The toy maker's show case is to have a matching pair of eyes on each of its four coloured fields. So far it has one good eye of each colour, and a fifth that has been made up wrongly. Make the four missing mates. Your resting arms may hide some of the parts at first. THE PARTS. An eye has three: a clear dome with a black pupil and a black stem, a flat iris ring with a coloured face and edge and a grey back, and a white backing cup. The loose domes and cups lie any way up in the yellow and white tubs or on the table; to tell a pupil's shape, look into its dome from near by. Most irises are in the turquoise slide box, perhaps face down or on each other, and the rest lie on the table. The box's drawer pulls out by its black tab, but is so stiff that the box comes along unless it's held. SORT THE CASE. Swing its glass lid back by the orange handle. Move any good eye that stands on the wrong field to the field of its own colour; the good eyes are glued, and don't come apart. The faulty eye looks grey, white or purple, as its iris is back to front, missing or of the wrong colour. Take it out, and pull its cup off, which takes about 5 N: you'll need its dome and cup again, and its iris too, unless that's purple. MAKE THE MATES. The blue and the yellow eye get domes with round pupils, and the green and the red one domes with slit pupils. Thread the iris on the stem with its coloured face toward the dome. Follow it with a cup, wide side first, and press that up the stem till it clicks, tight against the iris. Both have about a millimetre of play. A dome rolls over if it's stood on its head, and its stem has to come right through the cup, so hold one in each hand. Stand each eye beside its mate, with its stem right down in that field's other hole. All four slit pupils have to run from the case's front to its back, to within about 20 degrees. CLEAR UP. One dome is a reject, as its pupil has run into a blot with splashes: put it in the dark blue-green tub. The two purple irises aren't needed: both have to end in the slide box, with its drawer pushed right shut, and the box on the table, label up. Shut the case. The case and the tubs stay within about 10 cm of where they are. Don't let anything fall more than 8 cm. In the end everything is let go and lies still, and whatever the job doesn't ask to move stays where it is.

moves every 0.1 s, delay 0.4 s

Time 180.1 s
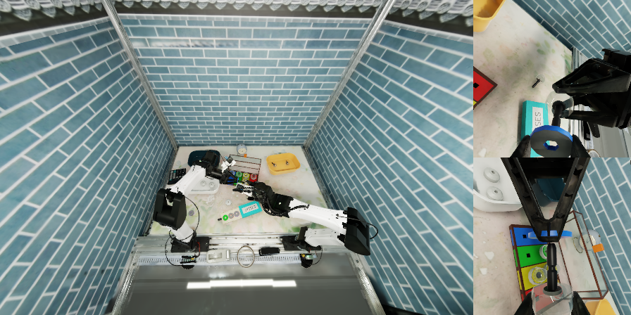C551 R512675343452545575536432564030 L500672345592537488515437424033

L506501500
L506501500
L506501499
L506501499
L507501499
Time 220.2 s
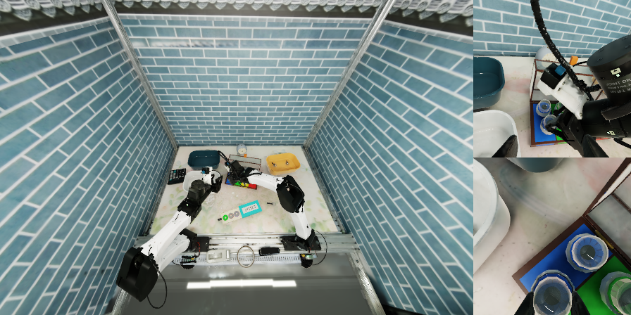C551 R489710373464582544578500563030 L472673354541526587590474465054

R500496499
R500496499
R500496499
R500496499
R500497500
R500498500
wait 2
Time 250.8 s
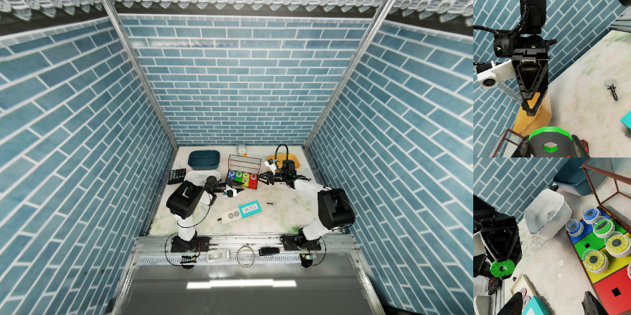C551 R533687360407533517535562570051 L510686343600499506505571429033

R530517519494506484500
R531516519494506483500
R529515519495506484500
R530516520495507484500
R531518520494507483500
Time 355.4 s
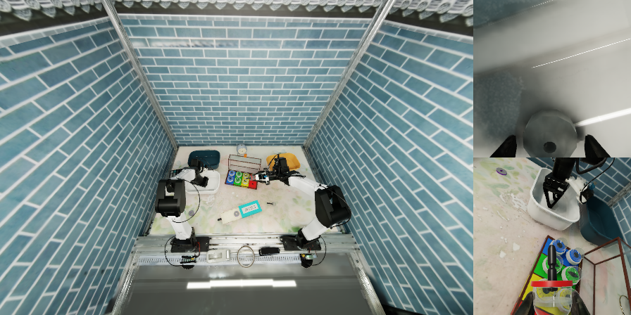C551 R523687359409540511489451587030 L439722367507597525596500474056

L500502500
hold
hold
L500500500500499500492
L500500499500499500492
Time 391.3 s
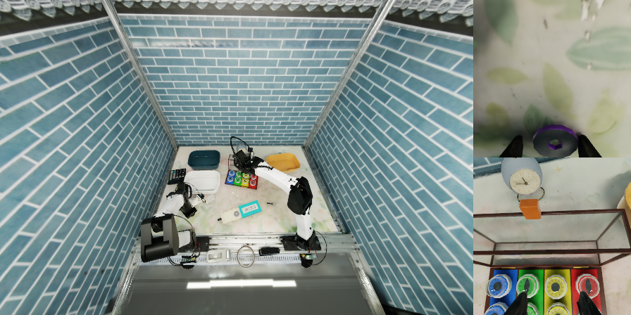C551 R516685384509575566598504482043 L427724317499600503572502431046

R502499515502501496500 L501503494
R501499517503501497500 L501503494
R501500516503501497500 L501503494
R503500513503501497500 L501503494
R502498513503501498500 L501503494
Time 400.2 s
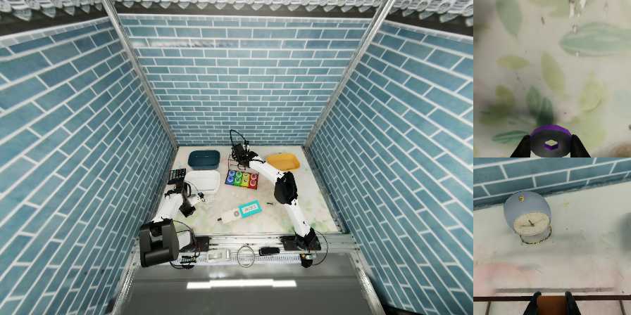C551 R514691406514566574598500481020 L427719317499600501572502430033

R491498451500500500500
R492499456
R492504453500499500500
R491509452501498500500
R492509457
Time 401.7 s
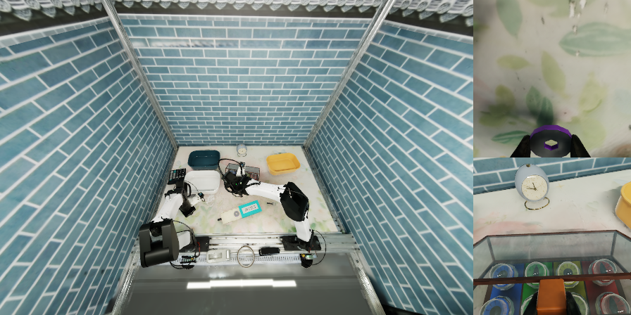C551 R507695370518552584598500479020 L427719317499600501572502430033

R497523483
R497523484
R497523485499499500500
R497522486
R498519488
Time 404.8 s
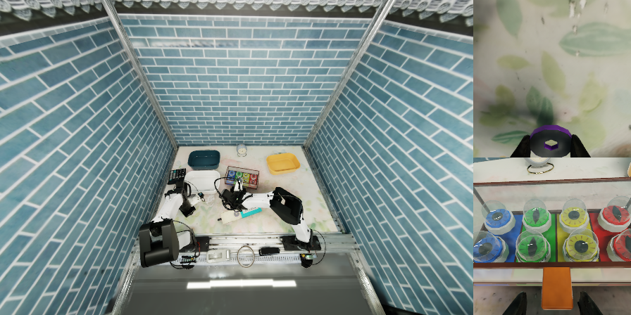C551 R504712358514551585598502482045 L427719317499600501572502430033

R496464486503495502500 L514495499500497499490
R500466491502489502500 L528490498500495499490
R503472496501487501500 L535487497500493499490
R500479497500484500500 L538487495499486499490
R496483498499482501500 L539490493499480499490
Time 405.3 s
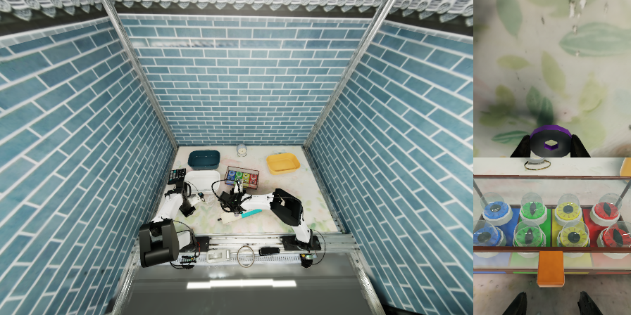C551 R504711353517552584598497482045 L427719317499600501572502430033

R497485498499481501500 L539493492498478499490
R496483498499480501500 L539494492498476499490
R494480498499479502500 L539494494499475499490
R494481498499480502500 L538496495499476499490
R495482497499479502500 L539499495498476500490
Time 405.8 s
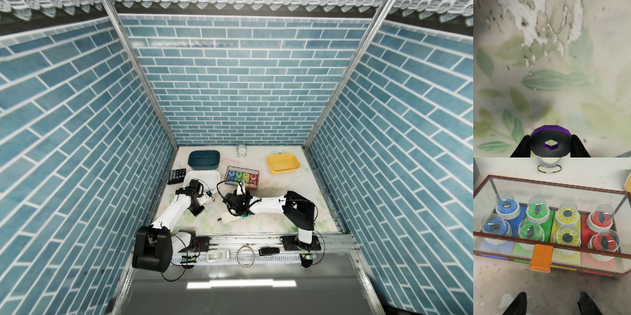C551 R508706349506553584600492498045 L442715317499600504574503432033

R496483496499479502500 L540500496498475500490
R497484496499479502500 L540500497499476500490
R497483495500478503500 L540501499500475500490
R497483495500477503500 L541502500501475500490
R497484494500478503500 L540503501501476500490
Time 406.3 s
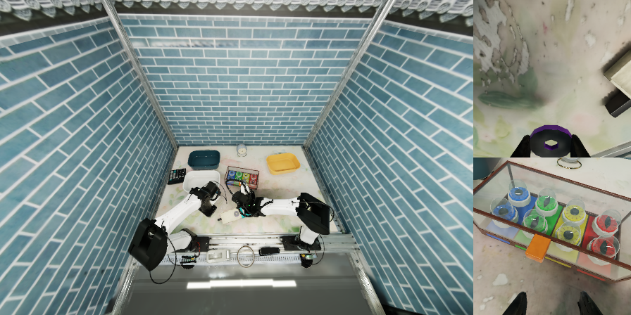C551 R511705347491558581597488520045 L459713314500600504585502447033

R497483494500477502500 L540507501501479500490
R498484492500476502500 L540511501501481500490
R498484492500478502500 L537513501501484501490
R500485491500475502540 L523509502501487501490
R502486489499472501540 L511505503502490500490
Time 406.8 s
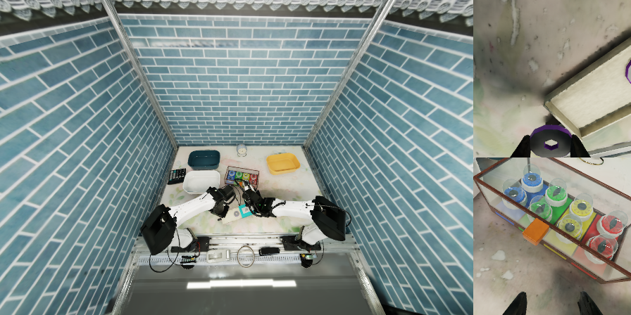C551 R516704345476563574590487541045 L476713313500600502594501465033

R507489486499470500530 L503502503502493500490
R508490484498468499510 L500502503501495501490
R507492481498466498505 L499502502501497502490
R508495480497465497500 L499502502501498502490
R508497478497464497500 L499502502
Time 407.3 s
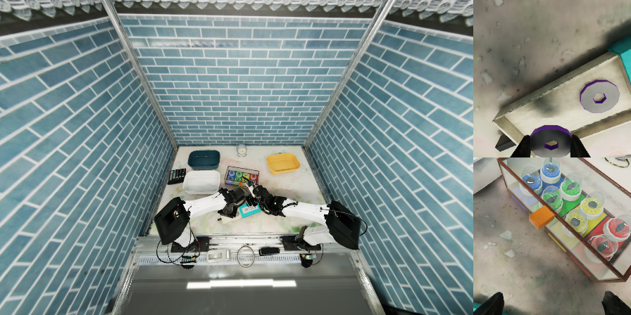C551 R521703343461567564578487561086 L487716312500600502598500478033

R508498477497464498500 L499502502
R507496477497464498500 L499501501
R506493478498464499500
R504489480499464501500
R503490482499464501500
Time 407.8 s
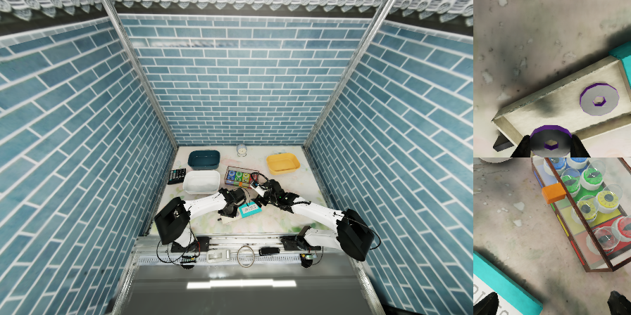C551 R530703340449573545555487582093 L487716312500600503598501481033

R503494482497464500500
R503496482497465500500
R500493484498472502500
R500493484499475503500
R499493486498477504500
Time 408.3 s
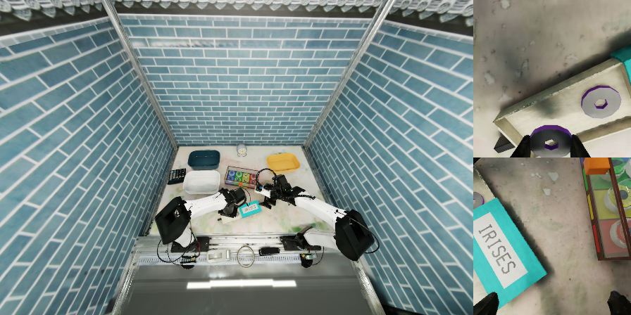C551 R537705336443580521523491597093 L487716313499600504598502481033

R500494489498477503500
R499495490497477503500
R499495489497476503500
R499494490497478503500
R498492491498484504500
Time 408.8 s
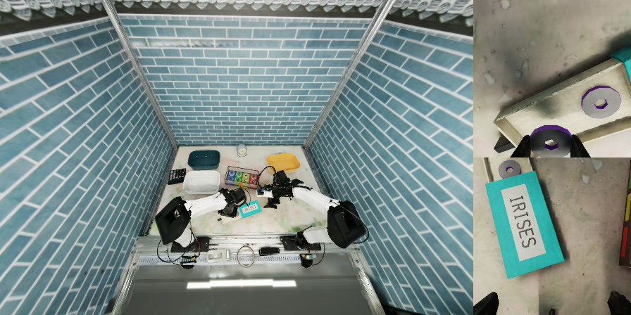C551 R540707332445583501495496600093 L487716313499600504598502481033

R496490492499490505500
R495490493499494506500
R494490495499496506500
R494490497499497506500
R494490497499498506500
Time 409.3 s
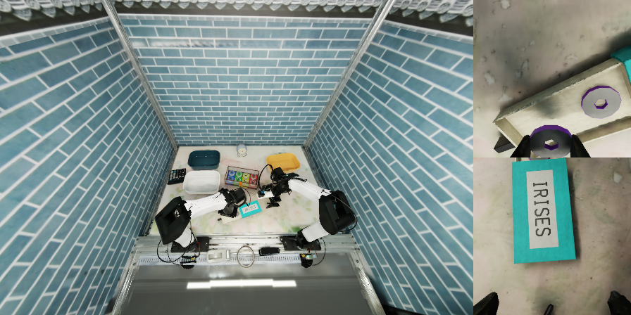C551 R541709332449585487474499597093 L487716313499600504598502481033

R494491499499498506500
R496493499499499504500
R497495500
R499498499
hold
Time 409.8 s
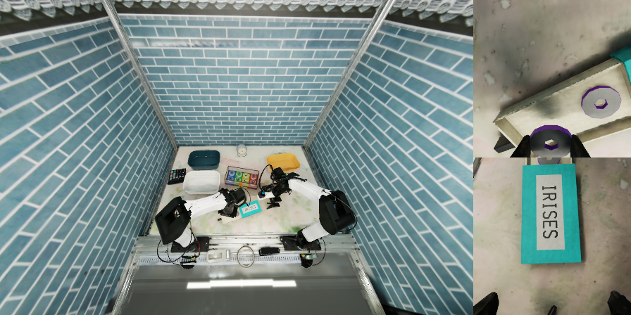C551 R541708330448584484469500595093 L487716313499600504598502481033

hold
hold
L500504500
L499507500
L499510499
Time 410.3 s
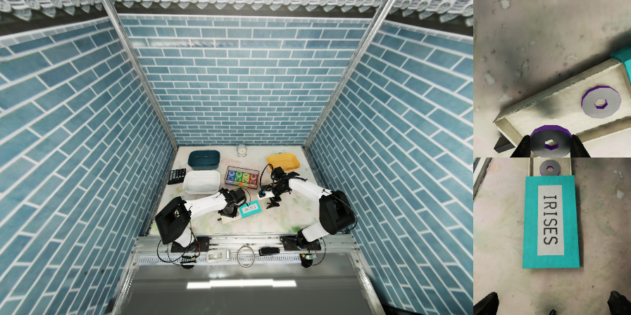C551 R540706330445582483469499595093 L487716313499600504598502481033

L499512499
L498512499
L498512499
L499513499
L499513499
L499511499
L499507500
L499505499
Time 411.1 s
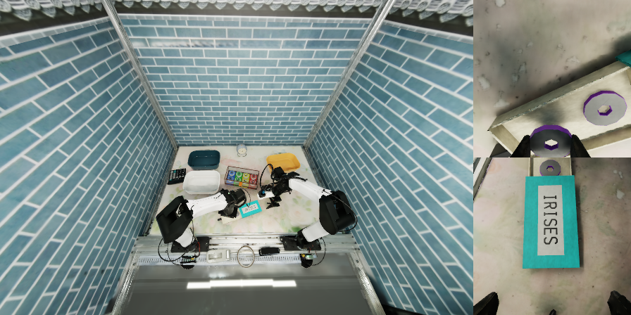C551 R540706330445582482469499595093 L487719313499600504598502481033

L498505499
L498505499
L498504499
L499503499
hold
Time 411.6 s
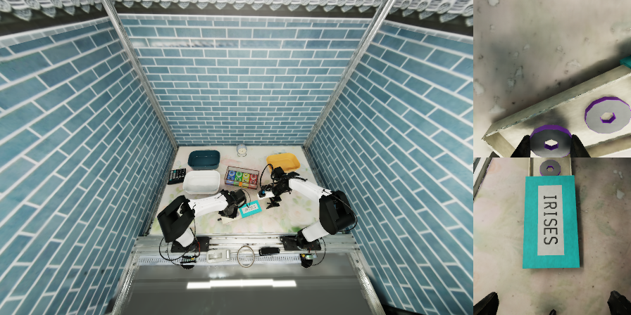C551 R540706330445582482469499595093 L487721313499600504598502481033

hold
hold
hold
R494504499499500505500 L500500500500500500514
R488508497498501510500 L500500500500500500508
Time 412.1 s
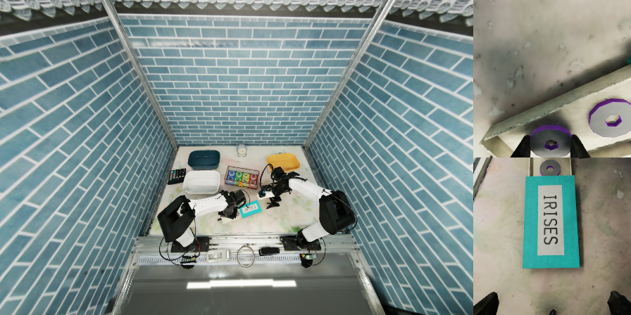C551 R540706330445582483469499595093 L487722313499600504598502481033

R479515494496501514500 L500497500
R472519493495501517500 L501494501
R476513498497501515500 L501491501
R481506501498500511500 L502488501
R486498505500500508500 L502474502
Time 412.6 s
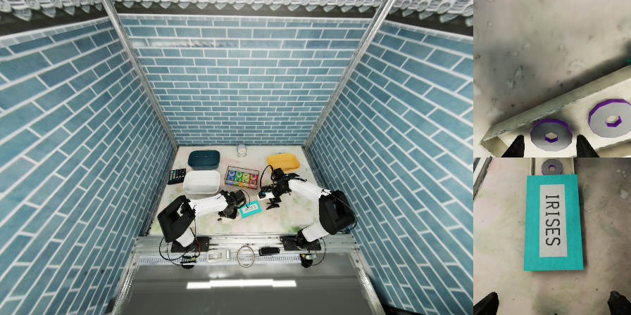C551 R540708329444581482469499595093 L487722313499600504598502481044

R489497504500500506500 L503461502
R492498502499500505500 L500463501503507496500
R493499501498500504500 L496470499506513494500
R495499500498500503500 L489481495508519493500
R496500500 L485488494509522493500
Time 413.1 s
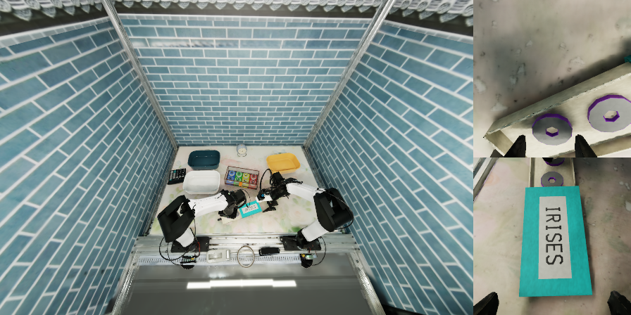C551 R535713327436574481470499595093 L487721313498600503598503481041

R498499500 L485491496510523492500
R499499501 L489490499512524490500
L490490501512524489500
L490492500512524489500
L490493500512525489494
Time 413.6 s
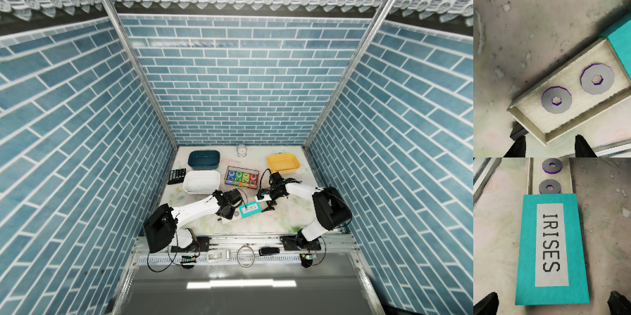C551 R534713327433571480470499595093 L485712311505600508595498468041

L491494498512526489494
L491494498512526488500
L492495498512526488500
L494496498512527488500
L497496498512526489500
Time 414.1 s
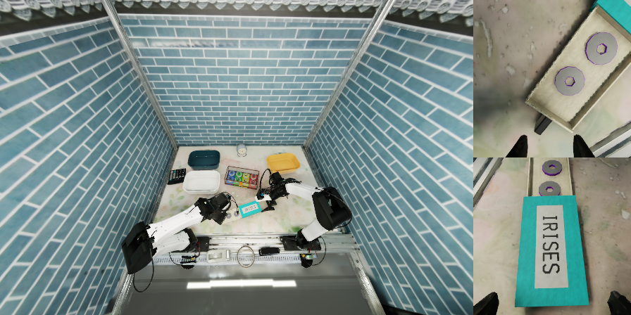C551 R533713327432571480470499595093 L476711308520596518580495441037

L501496498510522491500
L504495499510521491500
L504496499509521491500
L503496499510520490500
L504497499511522489500
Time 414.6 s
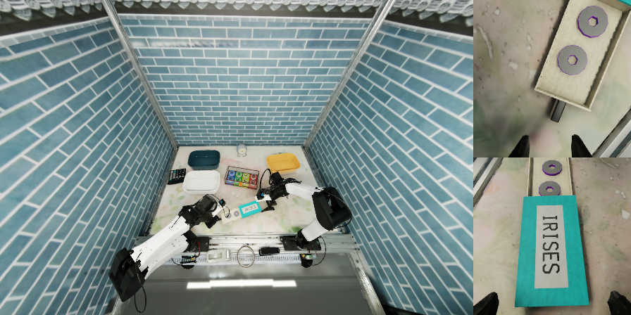C551 R533713327432571480470499595093 L469712307534591521563495422036

L505498499512525488500
L507496499510521490500
L510493500509517492500
L511491501507512493500
L510492502505507494500
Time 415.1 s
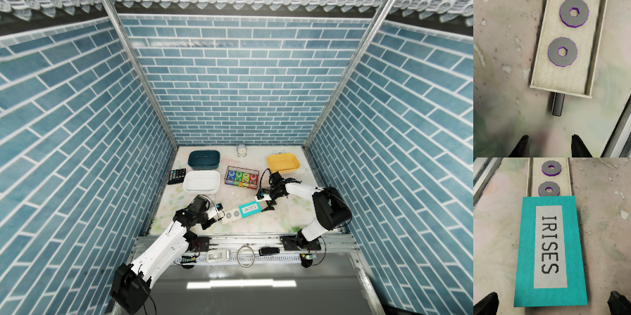C551 R533713327432571480470498595093 L467714306545587521546497411036

L508493502504505495500
L507493503504504495500
L506494503503502496500
L504495502502501497500
L502497502
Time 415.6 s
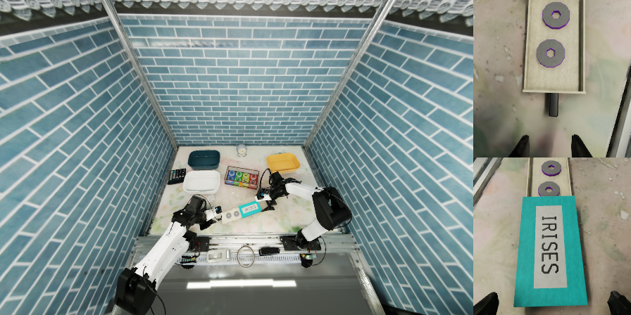C551 R533713327432571480470498595093 L467714305551584519534500406036

L501498501
hold
hold
hold
hold
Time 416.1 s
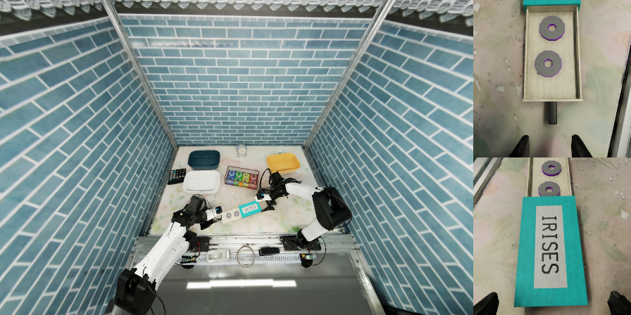C551 R533713327432571480470498595093 L469712306555581519531501405036

R497506498 L502507501
R495512496 L504513502
R493516496 L505518502
R493518495 L505517503
R494516496500500500500 L504514505
R496511498 L502508507502497501500
R496510498 L501508506501497501500
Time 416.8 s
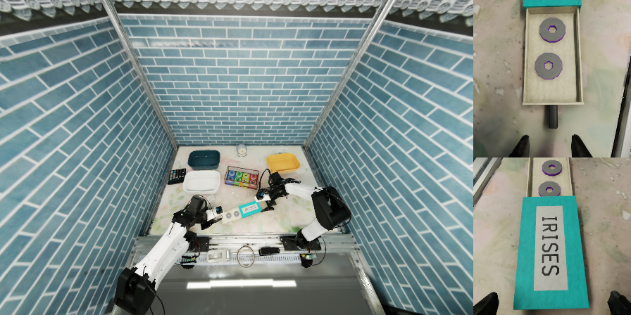C551 R533713327432571479470499595093 L470713306556581520531502405036

R496510497 L501508506501498502500
R496512496 L501511504
R496513496 L501512504
R497511497 L501510504
R498509497 L500506504
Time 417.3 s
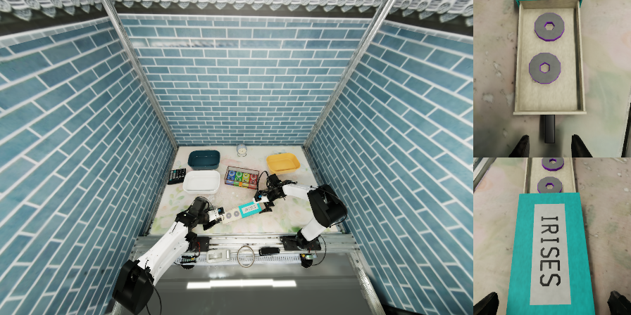C551 R530718326433571479469499595093 L472718306557580519531501405036

R499506497 L499504504
R500505497 L498503503
R500505496 L498503502
R501505495 L497504501
R500504496 L497504501
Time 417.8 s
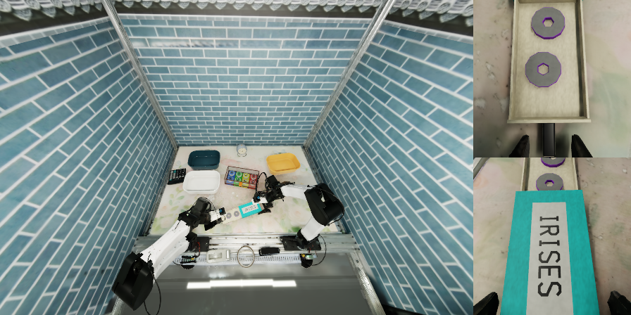C551 R529720326433571479469499595093 L473721306556581518530500405036

R500502499 L497504501
L498503500
hold
hold
hold
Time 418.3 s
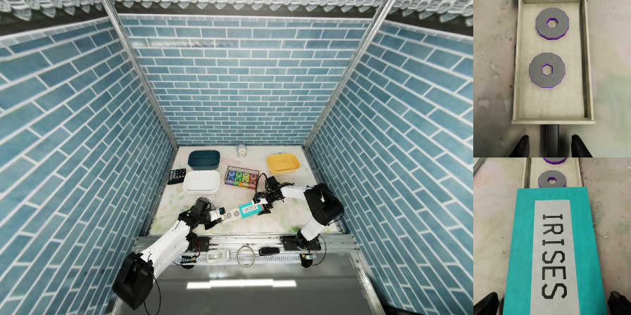C551 R529722325433571479469499595093 L473721307556581520531502405036

hold
R500500499500500500492 L501499500500500499492
R500500499500500500492 L501499500500500499492
R500500499500500500484 L501499500500500499484
R500499500500500500484 L501499500500500499484
R500499500500500500484 L501499500500500500485
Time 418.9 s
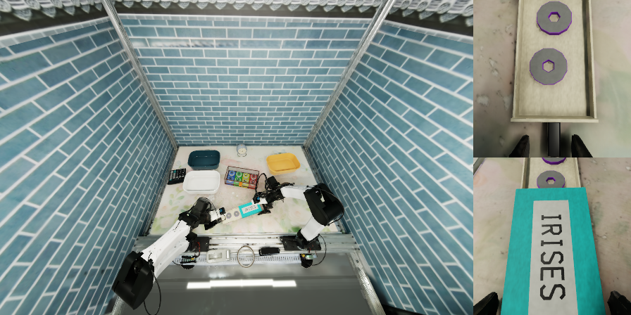C551 R529722325433571479469499595091 L472722307554582520532502405034

R500499500500500500484 L500500500500500500489
R500499500500499500484 L500500500500500500492
R500499500500499500492 L500500500500500500492
R500499500500499500492 L500500500500500500495
R500499500500500500492 L500500500500500500495
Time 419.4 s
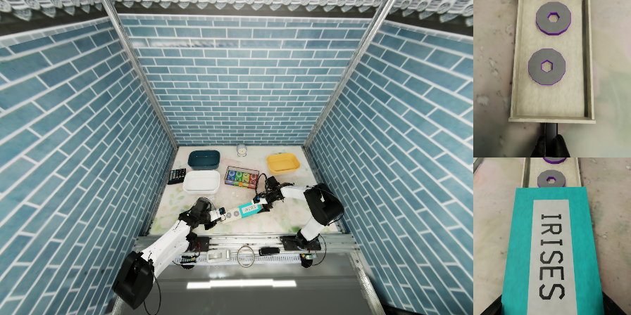C551 R529722325433571479470499595071 L472722307555581520532502405010

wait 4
L514499504
L529498509
L530497511
L533497514
L535497514
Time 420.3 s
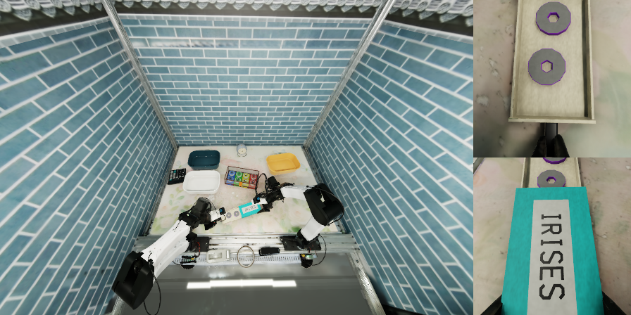C551 R529722325433571479470499595071 L473722307555581520532502405009

L530498512500498500491
L531497513
L526499511
L526499511
L521499509
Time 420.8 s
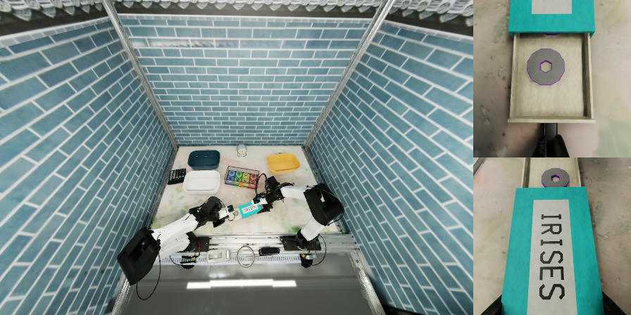C551 R529722325433571479469499595071 L485722311555582518531500405009

L517499508
L514500507
L513500507
L509500506
L508500506
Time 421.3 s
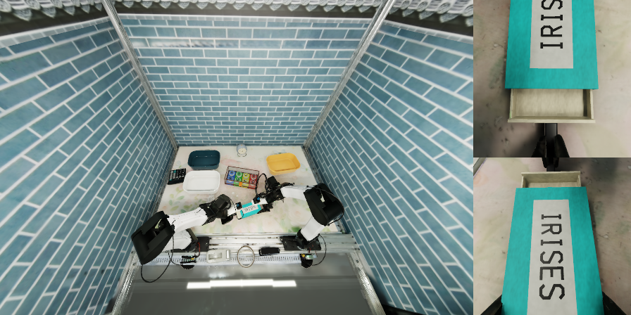C551 R529722325433571479469499595071 L495721314555582518531500405009

L509500506
L510500506
L511500506
L508500506
L506500505
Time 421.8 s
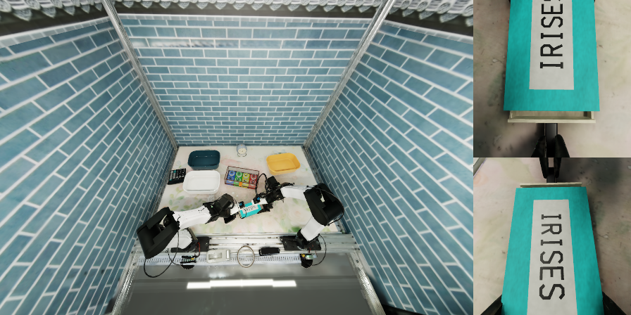C551 R529722325433571479469499595071 L499721315555582518531500405009

L506500505
L506500504
L506500504
L505500504
L505500504
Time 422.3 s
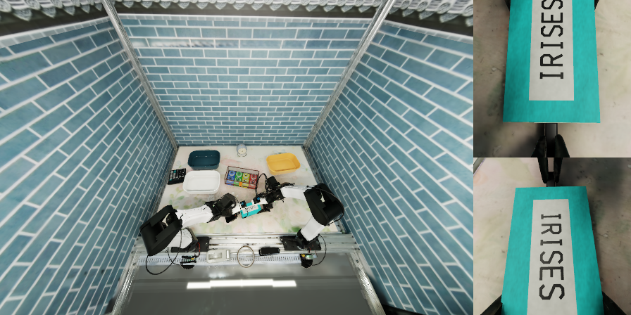C551 R529722325433571479469499595071 L501721316554582518531500405009

L505500504
L505500504
R499499500500500500523 L505500504501499500521
R499499500500500500523 L505500504501499500521
R499499500500499500516 L505500505501499500517
L504497506
L504495506
L503496504
R500489500 L498490501
R501478500 L493483498
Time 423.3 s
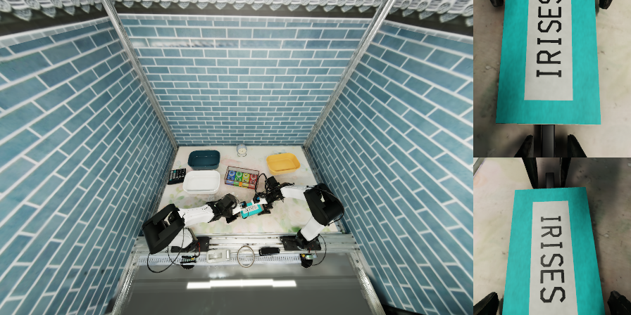C551 R529722325433571479470501596093 L501723316553583518532500405029

R503465500 L490478497
R506457499 L488477495
R508461496 L488484494498501502500
R515473496497508498500 L488494494497501503500
R522485497495516497500 L489500494497502503500
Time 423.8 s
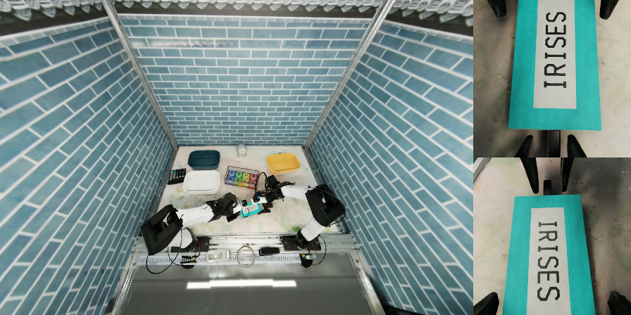C551 R528718326433571480470499595093 L502719317555581520533501405029

R530491500494523496500 L492502494497502503500
R534496503493526496500 L494501495498502502500
R539498506493528495500 L496500496
R541499508493528495500 L496499496
R542499509493526495500 L510493500499505502500
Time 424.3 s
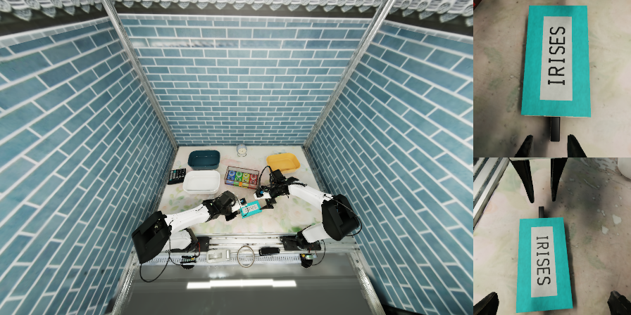C551 R530703328430570486474494596093 L501713317555581521533502406029

R541500508493524496500 L525487504500507503500
R535503505493520496500 L532486506500507503500
R534504503493518496500 L536494505499510506500
R535504503494518497500 L534502502498512509500
R536503504494518497500 L533505503498513511500
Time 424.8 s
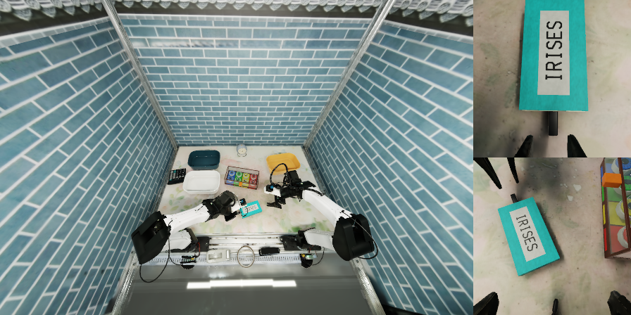C551 R544698332431572508508497600093 L500713316554582519532501405029

R537502506495518497500 L534505502499513511500
R537501506495518497500 L535506501499514511500
R536499508496518497500 L533508501499513511500
R538496510497518497500 L533511501499513511518
R541494513498519497500 L532512501498513512518
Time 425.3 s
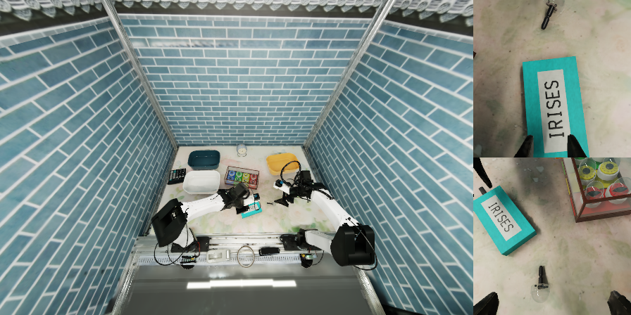C551 R560696336437574523535500594093 L518706322553584513519503402029

R537495512498517497500 L526513500498512511510
R538497512497518497500 L526514499498512512500
R539498512496520498500 L524516498498512513500
R534500510496518498500 L520516496498511511500
R537501512496520498500 L519519496498511512500
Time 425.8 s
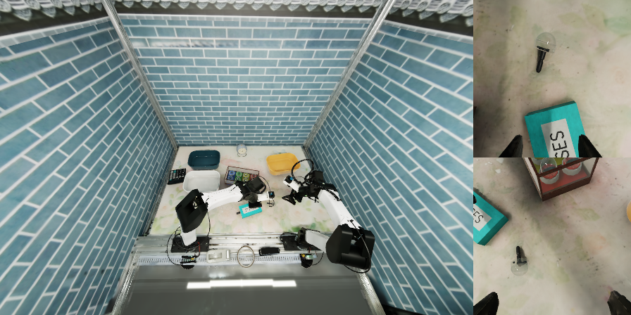C551 R574694340446576536556502583093 L535704326548588506503505400047

R539501514497521498500 L517521496498512514500
R533501513497518498500 L513519496498509512500
R534500515498519497500 L510522494498510512500
R532500516499519497500 L503524492498510513500
R531501515499518497500 L506522495498509512500
